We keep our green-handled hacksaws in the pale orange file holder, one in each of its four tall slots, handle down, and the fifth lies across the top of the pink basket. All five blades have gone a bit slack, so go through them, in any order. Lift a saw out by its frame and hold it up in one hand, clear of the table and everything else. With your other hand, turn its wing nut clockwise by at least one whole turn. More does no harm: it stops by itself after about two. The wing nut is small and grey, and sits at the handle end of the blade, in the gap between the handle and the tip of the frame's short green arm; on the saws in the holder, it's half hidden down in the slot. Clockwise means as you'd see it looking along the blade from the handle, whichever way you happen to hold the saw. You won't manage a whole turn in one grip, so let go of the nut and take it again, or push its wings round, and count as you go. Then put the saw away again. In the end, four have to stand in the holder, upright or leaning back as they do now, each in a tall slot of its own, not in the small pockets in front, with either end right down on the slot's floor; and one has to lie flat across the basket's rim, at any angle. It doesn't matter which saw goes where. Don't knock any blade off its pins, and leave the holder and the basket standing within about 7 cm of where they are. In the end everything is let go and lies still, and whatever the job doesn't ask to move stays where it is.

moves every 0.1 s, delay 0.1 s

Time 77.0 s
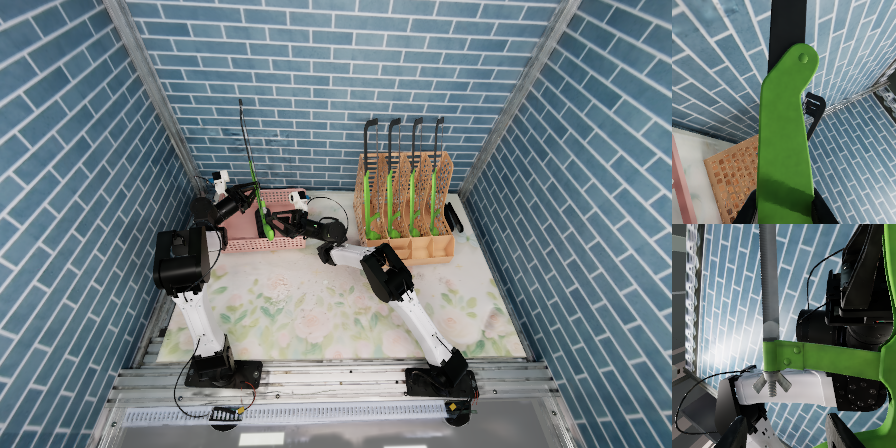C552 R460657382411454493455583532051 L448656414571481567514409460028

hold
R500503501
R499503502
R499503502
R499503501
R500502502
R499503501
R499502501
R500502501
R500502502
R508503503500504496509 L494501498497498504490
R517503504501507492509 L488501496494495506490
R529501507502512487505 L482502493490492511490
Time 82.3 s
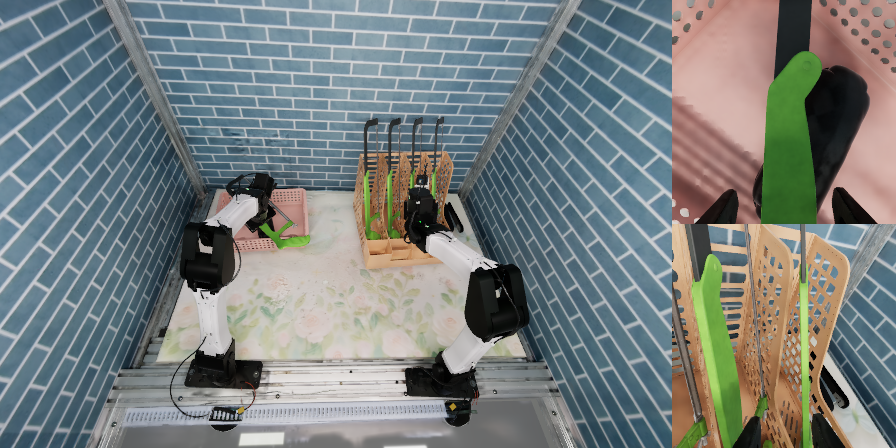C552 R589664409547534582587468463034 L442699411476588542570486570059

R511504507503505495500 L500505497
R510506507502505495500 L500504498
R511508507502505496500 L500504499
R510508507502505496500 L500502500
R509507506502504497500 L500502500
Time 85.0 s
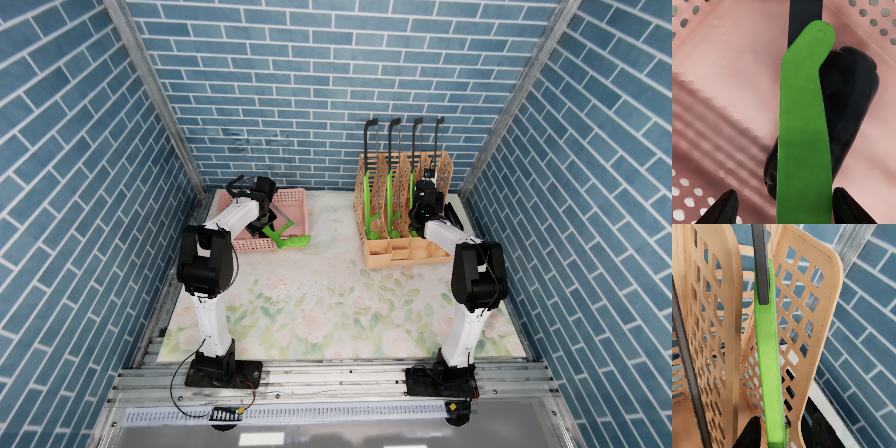C552 R604670424559529576580463453034 L444697407476588542571486569059

R499504506497497500492 L504471497507502498500
R496502503497496500495 L504475496506502499500
R496500503498497500500 L504475496506502499500
R496500503498497500500 L503477498505501499500
R497500502498497499494 L503477498506501499500
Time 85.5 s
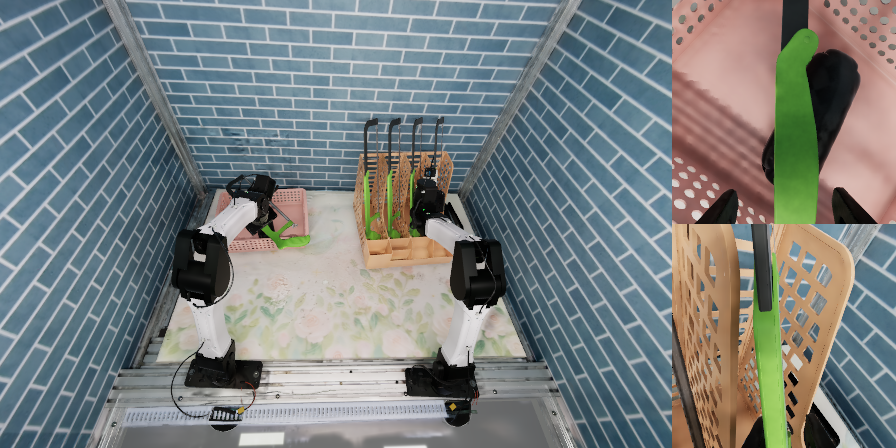C552 R605671425558530576580462454026 L445693405478586545572483568059

R497499502498498499494 L502476498506501499500
R498499502 L502475497506501499500
R499498501499499500479 L501476499506501499500
R499500501500499500480 L501479499505501499500
R500501500500500500493 L500483499504501499500
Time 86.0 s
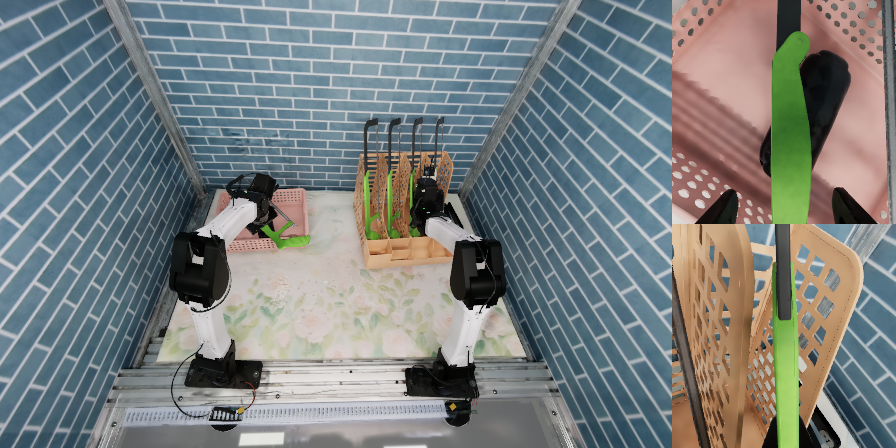C552 R604670426556531577581461456008 L446690405478586547572482567059

R500501500500500500493 L500484499504501499500
R500501500500500500493 L500484499504501499500
L500483500504501499500
L500484501504500499500
L500489501
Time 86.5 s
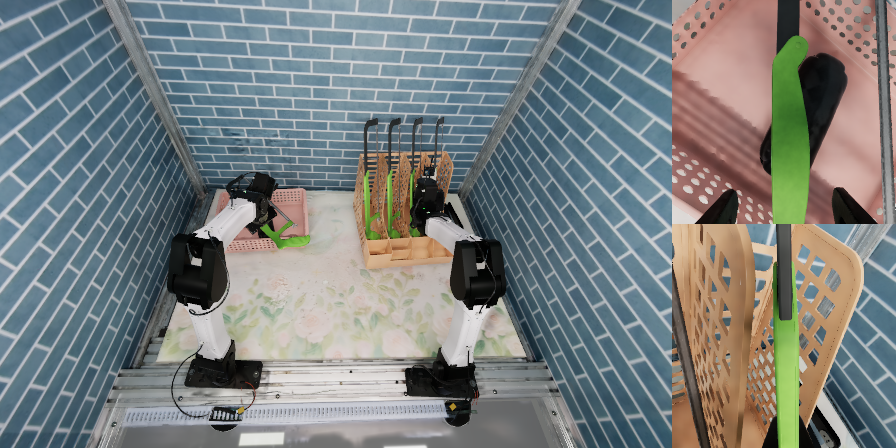C552 R604670426556531577581461456008 L446687404479585549572480566059

L501495501
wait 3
R501494499500496503493 L504496496501501496500
R502488498499492506493 L508492490503502493500
R504475496499486510493 L514486482505503488500
R504462494499481513493 L517484476506504484500
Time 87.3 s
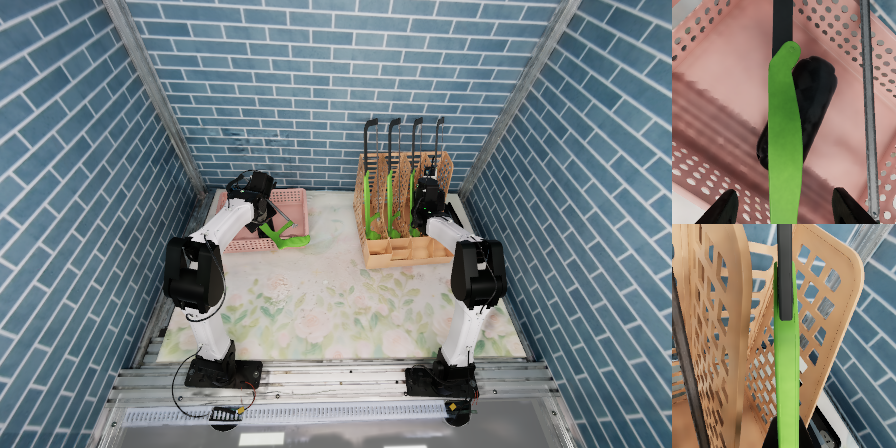C552 R605670426554533578583463458008 L446685403481584551572476565059

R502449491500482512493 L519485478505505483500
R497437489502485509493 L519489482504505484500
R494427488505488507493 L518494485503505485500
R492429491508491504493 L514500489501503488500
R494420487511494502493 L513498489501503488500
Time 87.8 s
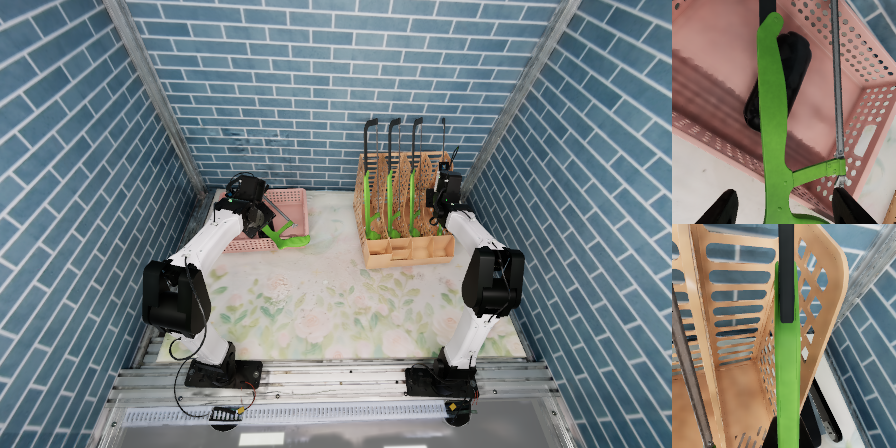C552 R607665423534549580594472478008 L452677393499582557570460559059

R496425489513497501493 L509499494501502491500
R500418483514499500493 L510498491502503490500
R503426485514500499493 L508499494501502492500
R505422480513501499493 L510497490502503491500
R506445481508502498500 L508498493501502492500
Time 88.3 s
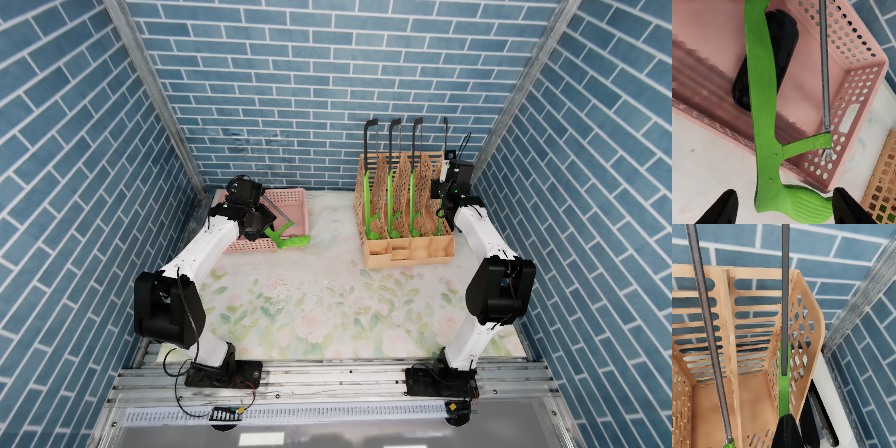C552 R605647420529542586595476479000 L455675390508581559568453556059

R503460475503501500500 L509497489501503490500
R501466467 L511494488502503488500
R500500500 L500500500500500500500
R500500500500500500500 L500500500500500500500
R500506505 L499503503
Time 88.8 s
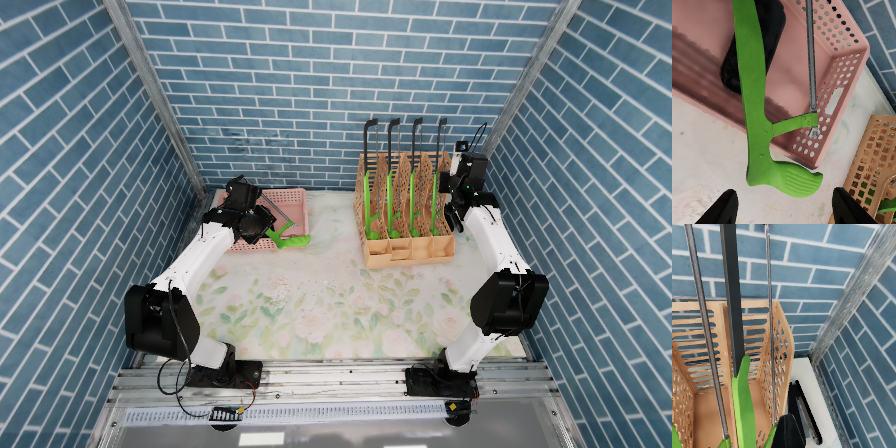C552 R606641417530541586595476479000 L457671387514579560566447553059

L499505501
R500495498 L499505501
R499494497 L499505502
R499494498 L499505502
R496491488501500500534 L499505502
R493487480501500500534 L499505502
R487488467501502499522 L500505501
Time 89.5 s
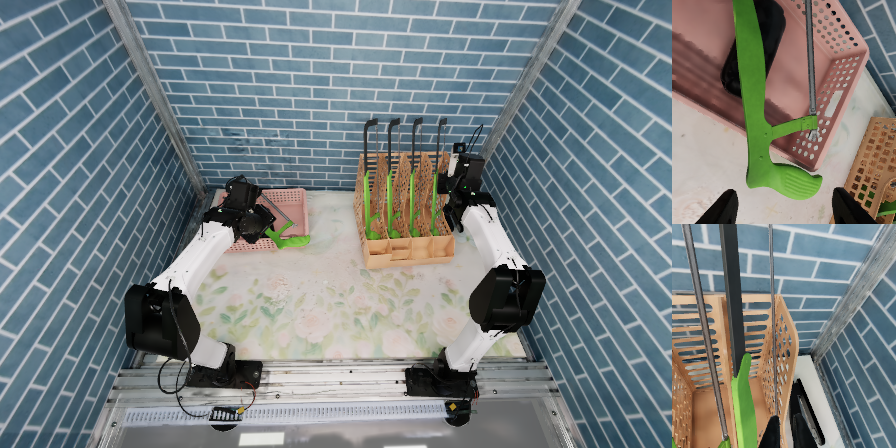C552 R606643416530543585595476479033 L456672387514579560566447553059

R483491458502505497500 L500504501
R481508472502508496500 L500503501
R486523490503511495500
R494532506504514494500
R498536510504514494500
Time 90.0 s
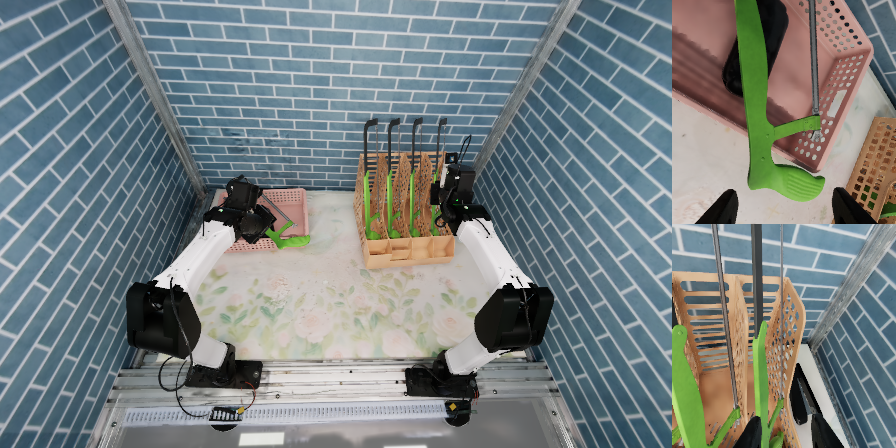C552 R599645407535541584593471476033 L457673387514579559566448554059

R498531511505514495500
R499523509506512496500
R499515507507511496500
R500510505507509497500
R500509504506508498500
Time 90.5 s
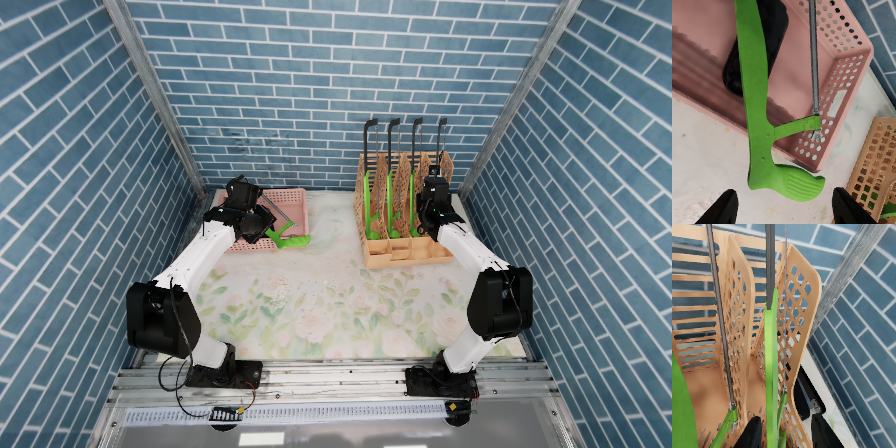C552 R597658410548537580586464465033 L457673387514579559566448554059

R499509503505507499500
R499510502504506499500
R498512502503506499500
R498513501502505499500
R498513501502505499500
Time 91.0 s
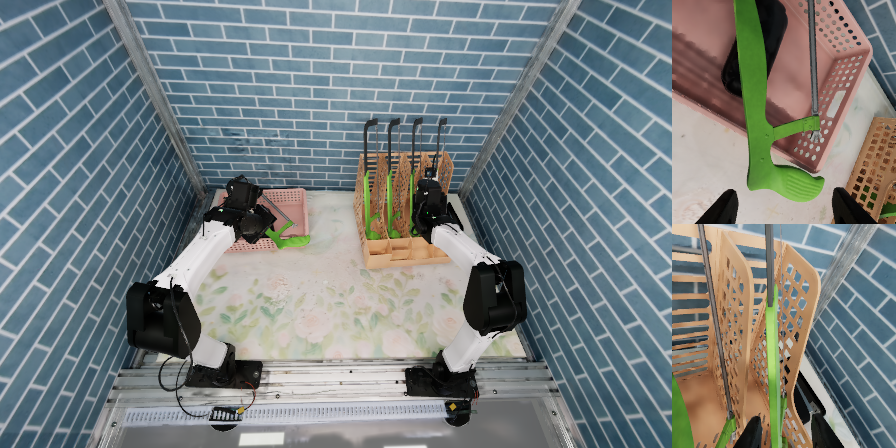C552 R597660412552534578584463459033 L457673387514579559566448554059

R498511500502504499500
R498508500502504499500
R498506499501503500500
R499505499
R499505499
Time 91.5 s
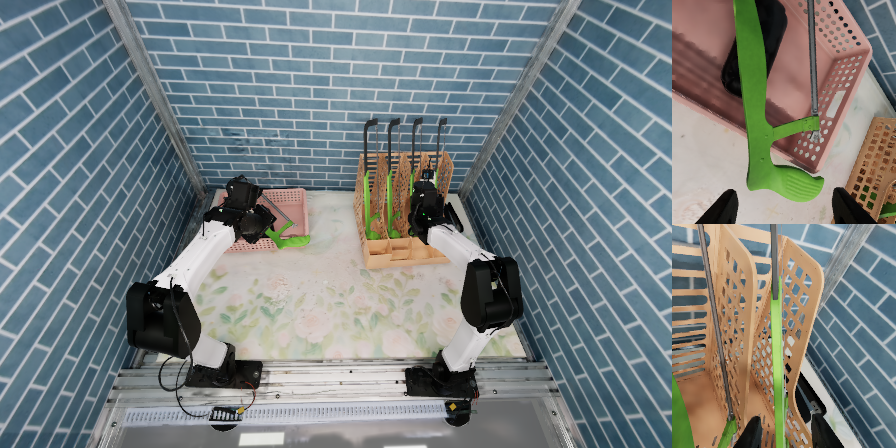C552 R596662412554532577583463458033 L457673387514579559566448554059

R499505499
R499505499
R499504499
R500503499
hold
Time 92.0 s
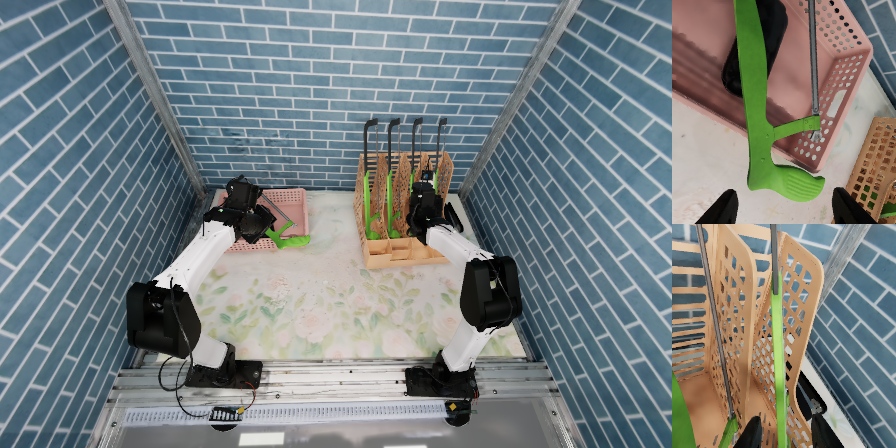C552 R596663412556532577582463456033 L457673387514579559567448554059

hold
hold
R504505507500501499500
R508510515
R513513521500502498500
R515508524501501498500
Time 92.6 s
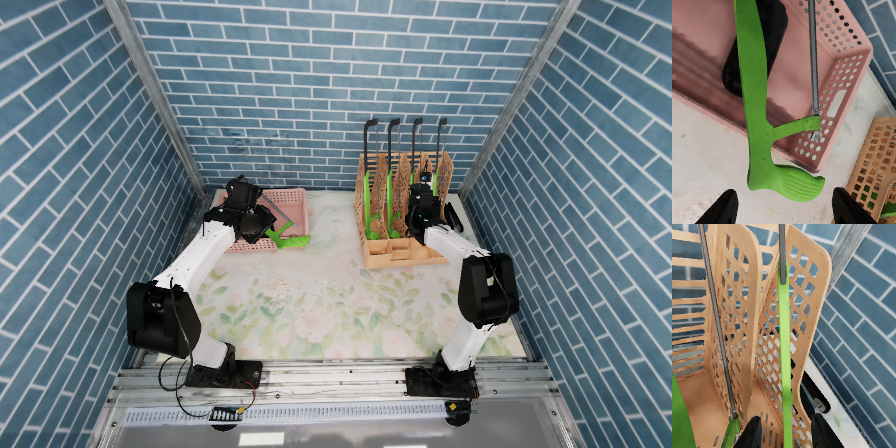C552 R596669414556534575581462456033 L457673387514579559567448554059

R516497523504501498500
R514490521505500498500
R509487517504499498500
R508488515503499499500
R508489514503499499500
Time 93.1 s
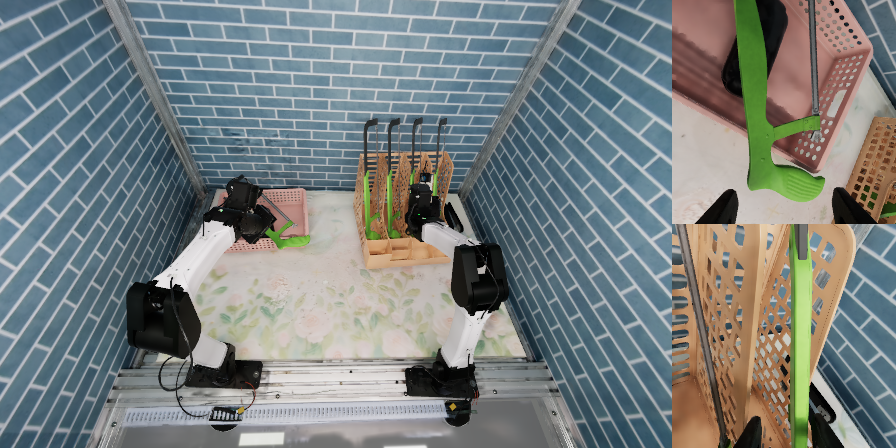C552 R601672420559532574579461454033 L457673387514579559567448554059

R508491514
R508493513
R508493513
R508492513
R507490511
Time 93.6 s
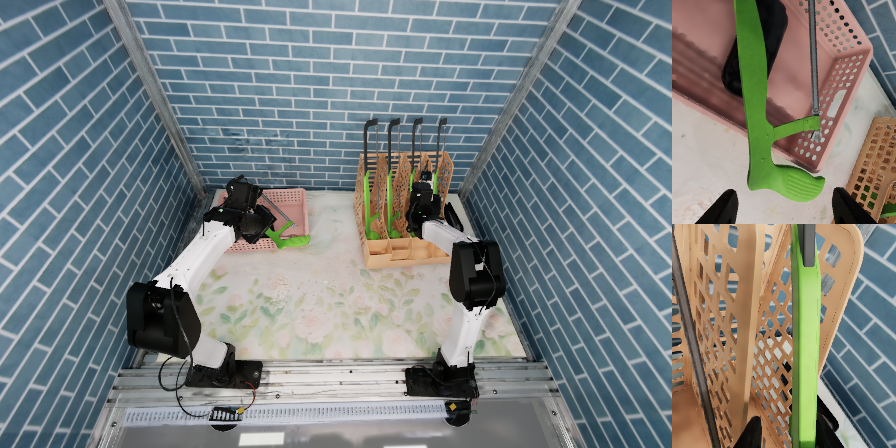C552 R603673423560531574579461453033 L457673387514579559567448554059

R505490508502498500493
R503489507501498500493
R503489506501498500495
R503489506
R503492505
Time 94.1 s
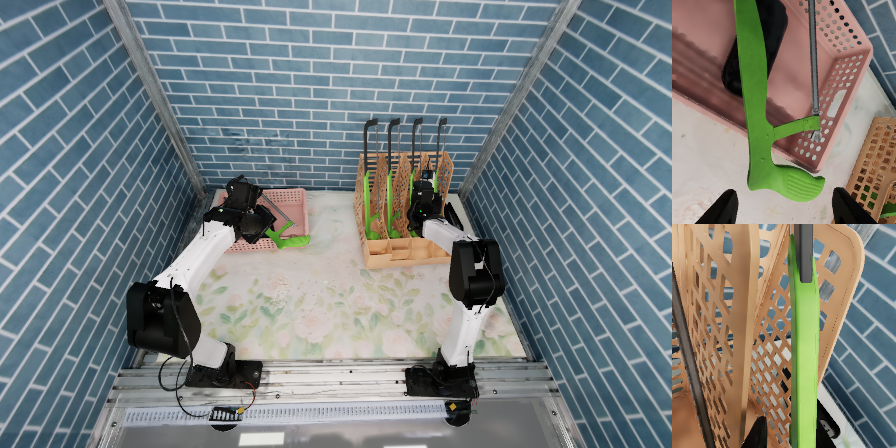C552 R603672424559531575579462453026 L457673387514579559567448554059

R503494503
R502498502499499499494
R500501500499499499494
hold
hold
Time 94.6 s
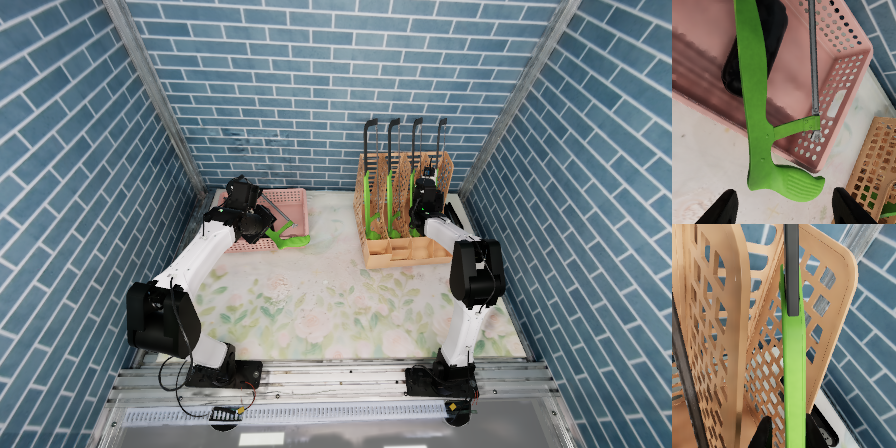C552 R604670425558530576580461454020 L457673387514579559567448554059

hold
hold
R500501500500500500480
R500501499500500500480
R498501500500499501493
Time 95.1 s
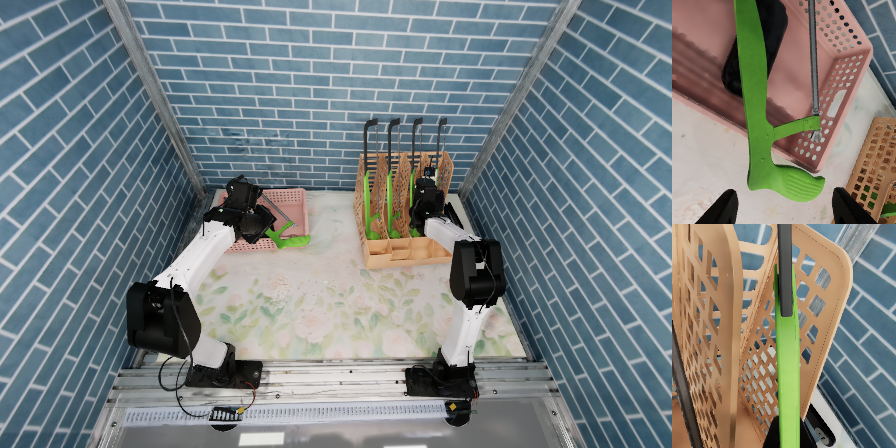C552 R605670425559529575579461453008 L457673387514579559567448554059

R498502500500499501493
R498502500500499501493
R498501500
R498502500
R498502500
R499502500
hold
hold
R498501500
R498502500
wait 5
R501495499500496503493 L504498496502500497500
R502489499499492506493 L507496492503501494500
R502476497499486509493 L512491486505502490500
R501464496499481512493 L516481484508503486500
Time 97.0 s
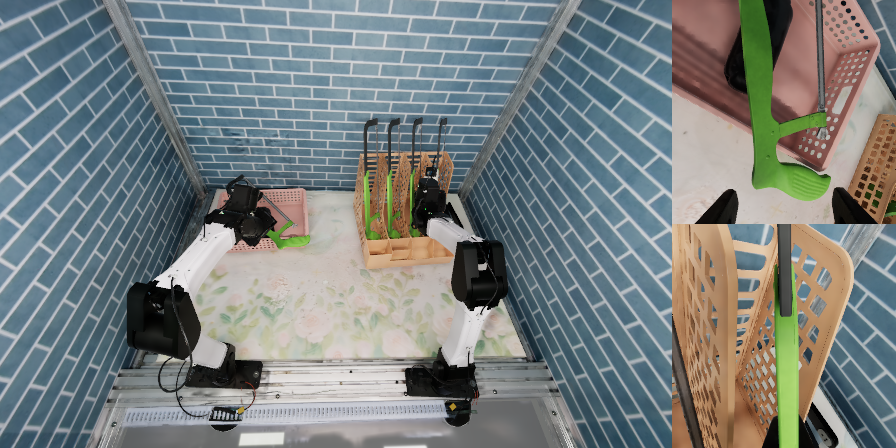C552 R606670425553533578584465458008 L457675384517580558566447553059

R500451493500482510493 L517476485509503485500
R499439490502485506493 L517476487508503486500
R498428490504489503493 L516480489506503487500
R498429493506493500493 L513485492504502489500
R502420488509497497493 L512485490504503489500
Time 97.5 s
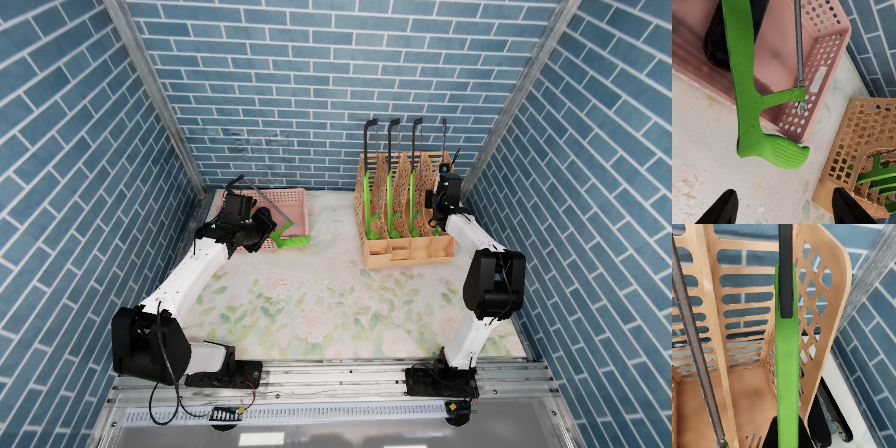C552 R605666422530548582595477479008 L461670379529572563560435548059

R505426490511500495493 L510487493503502492500
R510417484512503494493 L510485491504503491500
R513424486512505493493 L508486494503501493500
R514430488512506493493 L506488496503501494500
R516425484512506492493 L507486494503501493500
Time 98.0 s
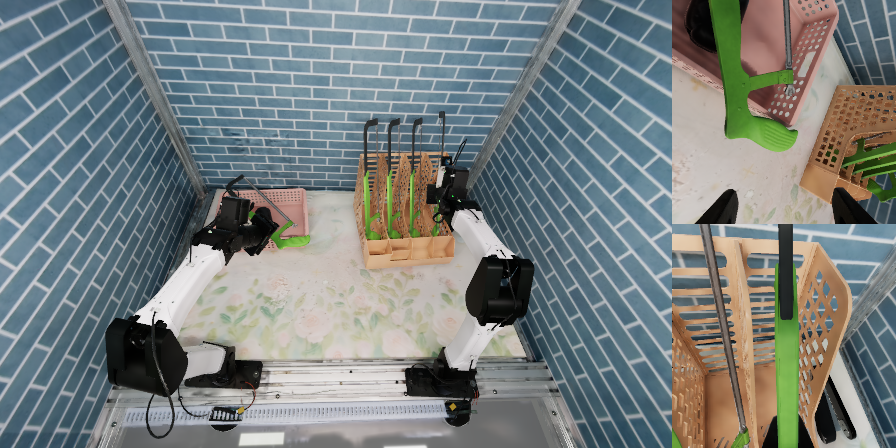C552 R602658420525549584597480483008 L463668376535570563556431545059

R516431486511506492493 L506488495503501494500
R516432486511506492493 L505488495503501494500
R516427477511506493493 L507486493503502493500
R516431479511506493493 L506488494503501494500
R516425470511506493493 L507486490503502492500
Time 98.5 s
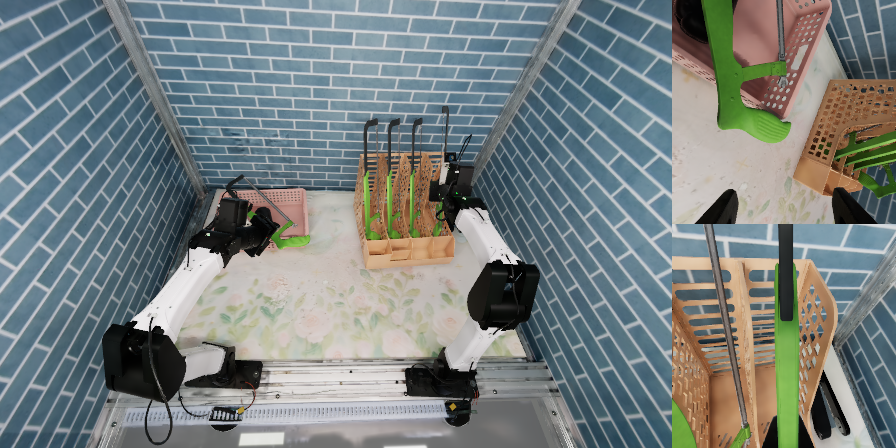C552 R602652417524549584597481484008 L464667374539567563554428544059

R517433476511506493493 L506487493503502493500
R516430471510506493493 L508485490503503491500
R515435478511506493493 L507486493503502493500
R505434473512502500493 L510484488503503490500
R504431481515502500493 L508485491503502491500
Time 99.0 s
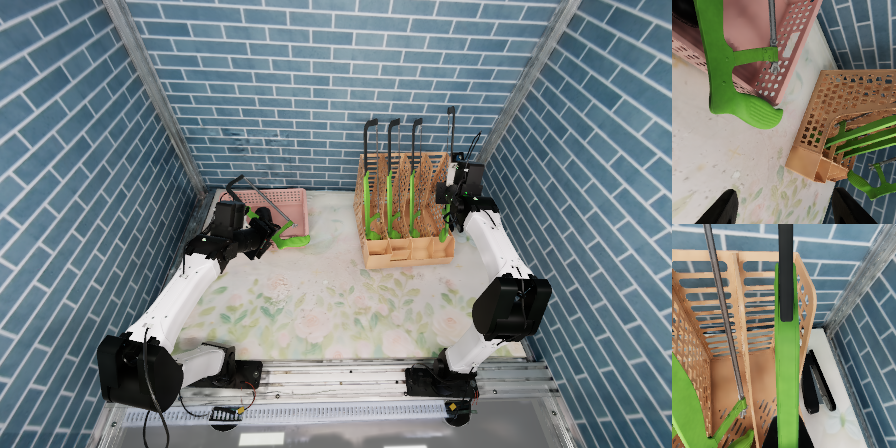C552 R603649409524554581597481484008 L466665372544564563551424542059

R505429486517503499493 L507487493503502493500
R500428482518502503493 L508484490503503491500
R500431485518502503493 L508485491503503491500
R493432479517499509493 L511482485504504488500
R487433476517498513493 L513478482505505486500
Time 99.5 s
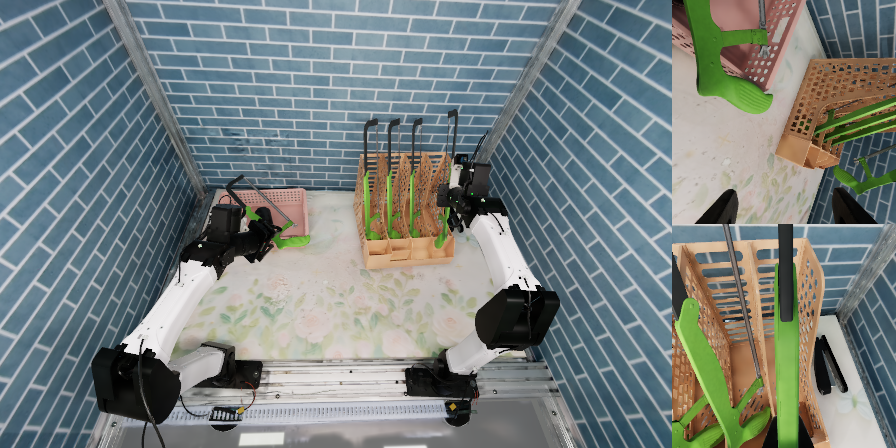C552 R599646401515558580599492487008 L468662368552559562545420539059

R482437473516496517493 L515477479505505484500
R478441472515495519493 L516474478505506482500
R476446472514494521493 L517474478505506482500
R476452472513494522493 L518475478506507482500
R475457472511493522493 L519476479506506482500
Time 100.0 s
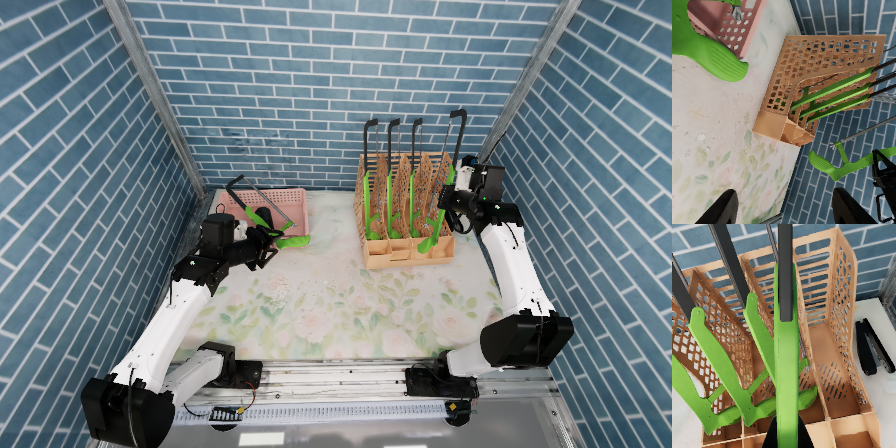C552 R590640392495559581598519493008 L471657360563548562534412534059

R474458473511493522493 L519475479507507482500
R473457474512492522493 L520474479507507482500
R473456474513492522493 L520474479508507482500
R473456474513492522493 L520474478508507482500
R473455474513492523493 L519474479509506482500
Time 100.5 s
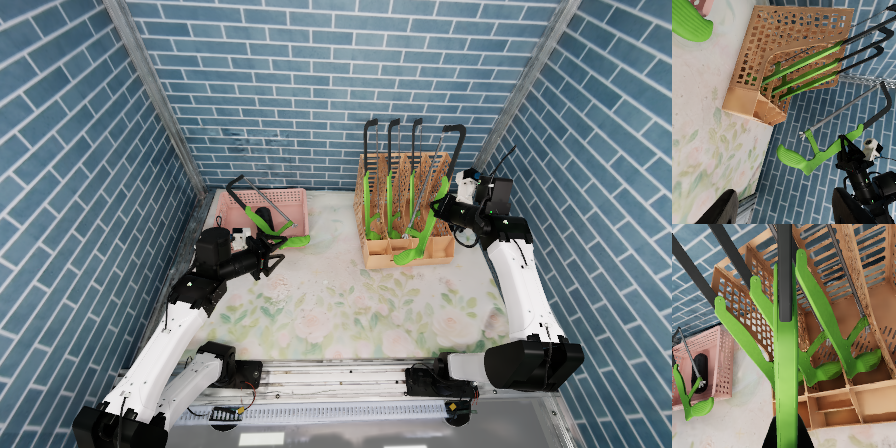C552 R577641379466556575585553499008 L476653352574530560517405526059

R472454475514492523493 L519473479509506482500
R472453476515492523493 L518472480510505482500
R471451477517492523493 L517472481510505483500
R470450478517491523493 L515471482510504483500
R470449478518491523493 L514471482511503482500
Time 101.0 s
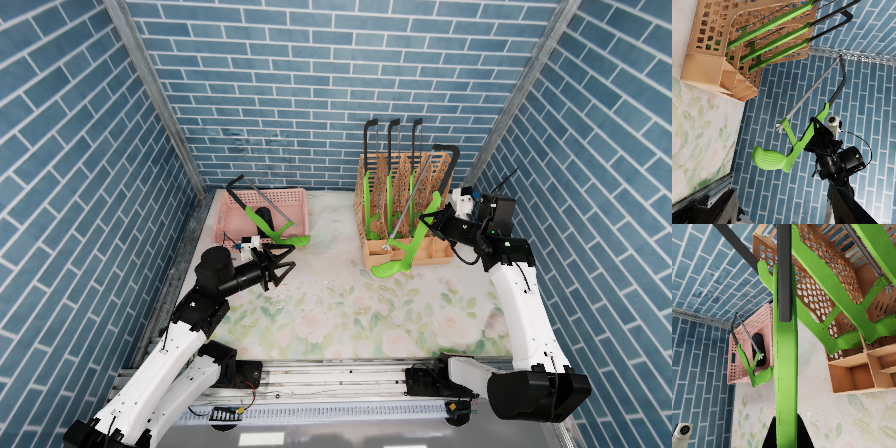C552 R568642368446547570565576499008 L482649344582513556503402518059

R469449477518491524493 L513470481511503482500
R468449475518491524493 L513471481510503482500
R469448474518491525493 L511468481510503482500
R470446475519492525493 L510466480510503481500
R472446475519493525493 L509465479509503481500
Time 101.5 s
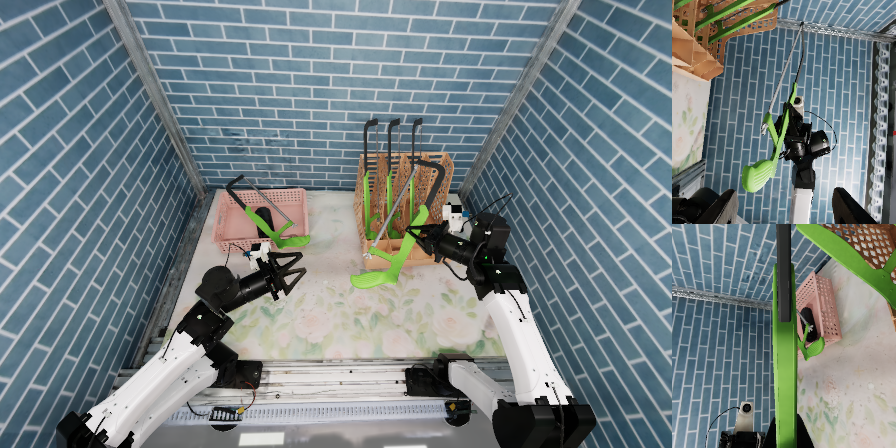C552 R555642358428528564536593500008 L489644336587494550488401509059

R473445474519494526493 L508464478508504480500
R474443474519495527493 L507463476507504480500
R476441473519496528493 L505461475505505479500
R479439474520497529493 L505460473504506479500
R482438474520499531493 L503457472501507479500
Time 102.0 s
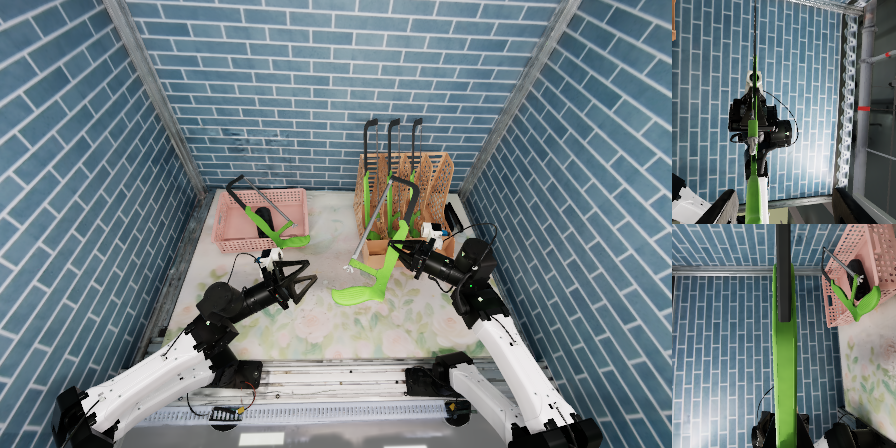C552 R539642345414505551504600497008 L494636325588473539469405505059

R484437474519501532493 L502458471499508479500
R495437483520505526493 L499467481498505484500
R501434486520507526493 L497467483497504485500
R506434489521509525493 L497467484496504486500
R505437488520509525493 L498465481495505486500
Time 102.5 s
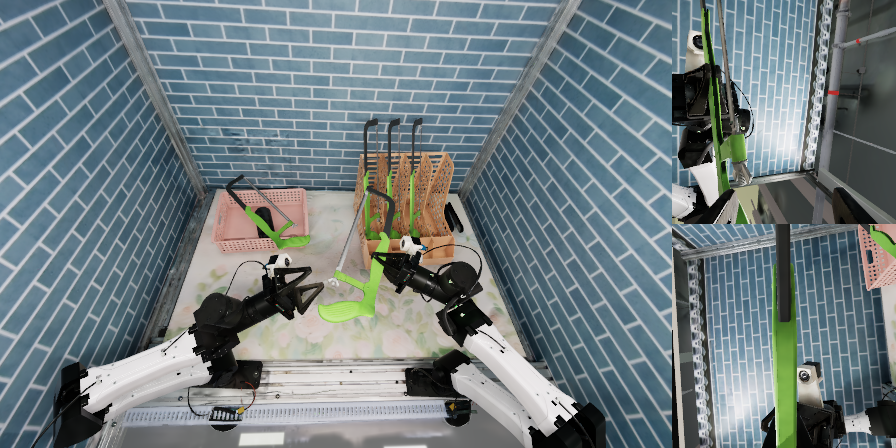C552 R529641338412487545482598494008 L497629316586462532456411512059

R505440487519507523493 L496464483496505486500
R511441492519509521493 L494469490497503488500
R513442495518510520493 L493472493497502489500
R514445495517510519493 L494473492497502490500
R513446494517509518493 L495473490497503490500
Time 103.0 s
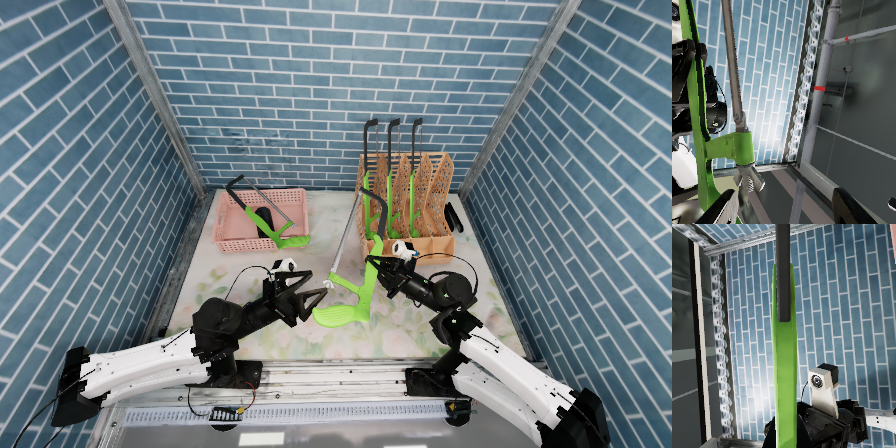C552 R525639335413478543473596494008 L498624312585457530451415517059

R513448494516509518493 L494473490498503490500
R513448494516509518493 L494474492498503491500
R513448494516508518493 L494474491498503491500
R515448494516509517493 L494475491498504491500
R516449495516509516493 L493477493498503492500
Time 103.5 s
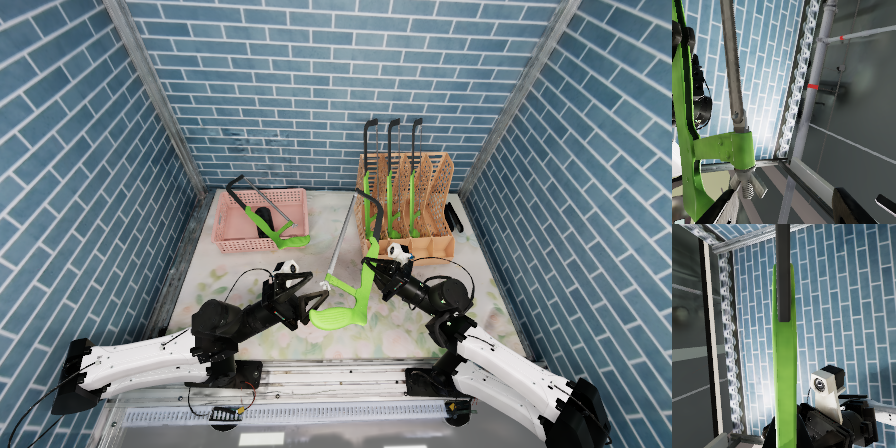C552 R523638333414473542467594493008 L498621310584454529447418521059

R517450496516509515493 L493479495499502493500
R518451497516509514493 L493480496499502493500
R518451497516509514493 L493481496499502494500
R518452497515509513493 L494482496500502494500
R518452497515509513493 L494482496500502494500
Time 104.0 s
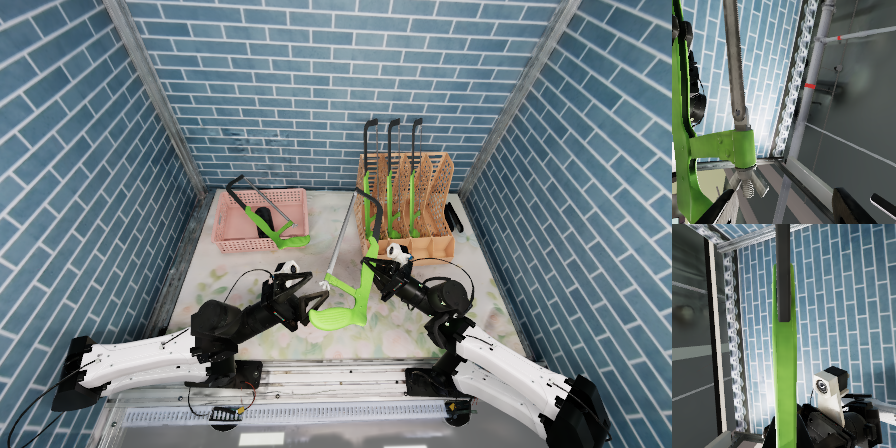C552 R523637333415470543465593494008 L498620310583453529446419522059

R517454497515508512493 L494485496500502495500
R515457495514507511493 L496491497500501496500
R512462494512505510493 L498496498
R509470495509503508493 L499498499
R505483496506501505493
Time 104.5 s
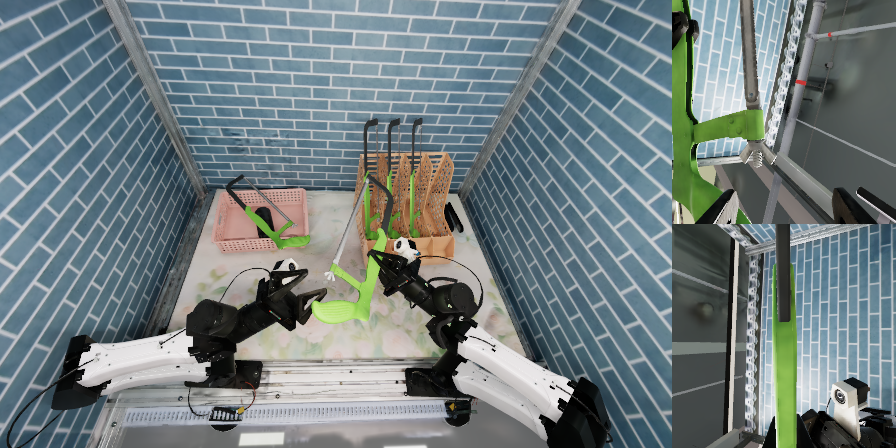C552 R526627333421458545456590507008 L496616309581449528442422523059

R501495499
R499504501
R497507502498500498493
R497508503497500498493
R497508503497500498493
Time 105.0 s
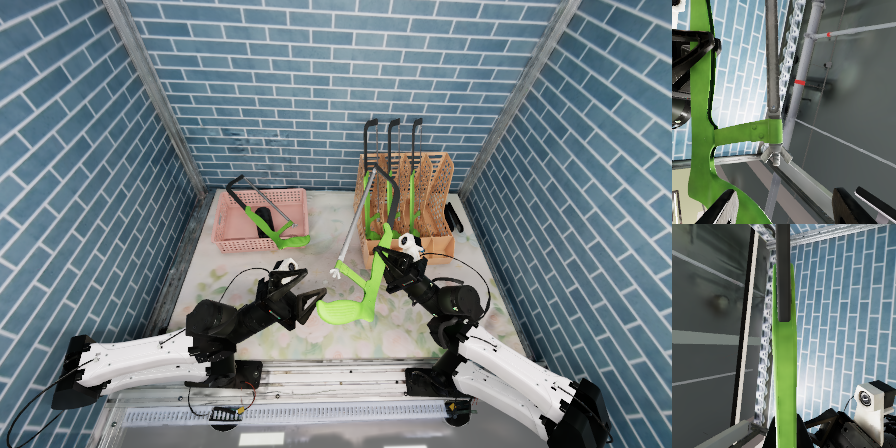C552 R527624332423454543454588511008 L496616309581448529442422523059

R497508503497500498493
R497508502497499498493
R498507502498499498493
R498506502
R499505501
R499503500
R499502499
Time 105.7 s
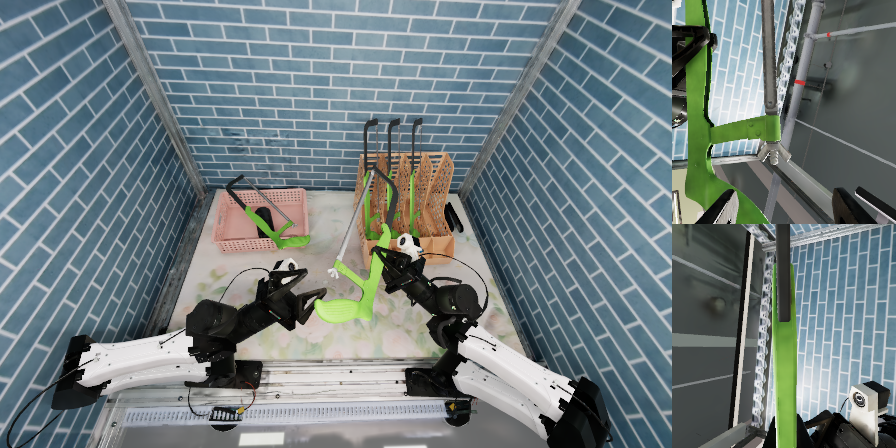C552 R527625332422455544455589510008 L496616309581448529442422523059

R500502499
hold
hold
hold
hold
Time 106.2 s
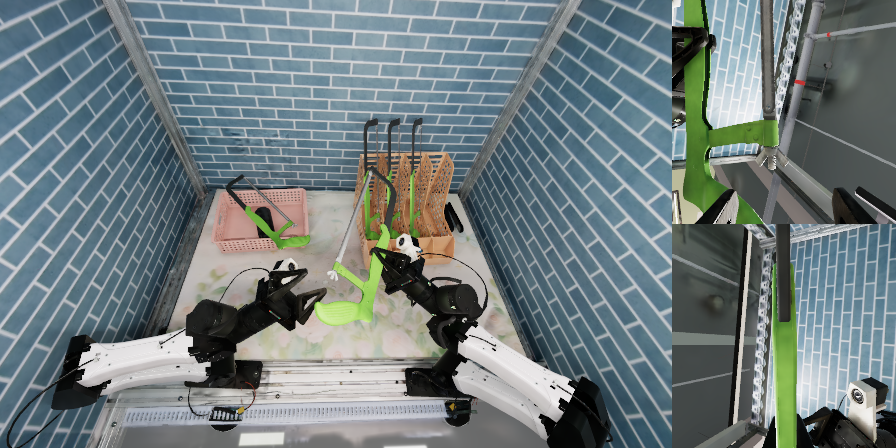C552 R526625332421456543455589509008 L496616309581448529442422523059

hold
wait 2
R500498499
R500498499
R499500500502501505493 L511499499499502497491
R499503500503502510493 L521496499498505494491
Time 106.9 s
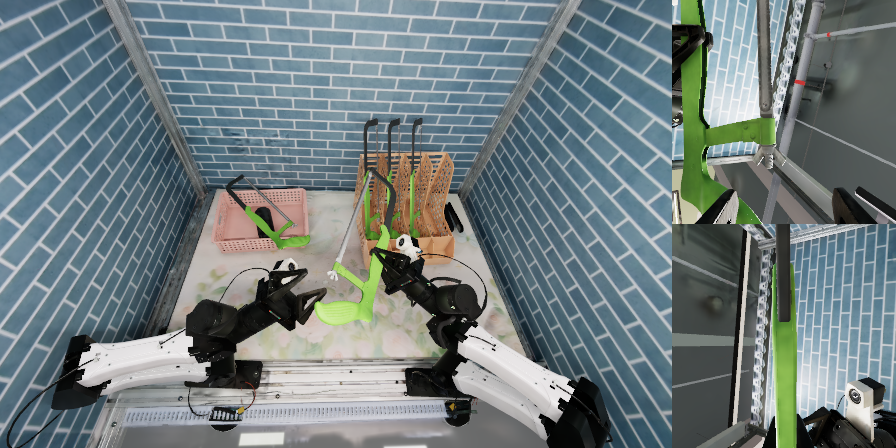C552 R526626332421456543455589509008 L496616309581448529442422523057

R499504501504502512493 L526492501497504492490
R500499499505502513493 L522484503497503489495
R505490497505502512493 L505475501498502486491
R508481494507502511493 L496477499499502488493
R508480493506501509493 L491483497499501492500
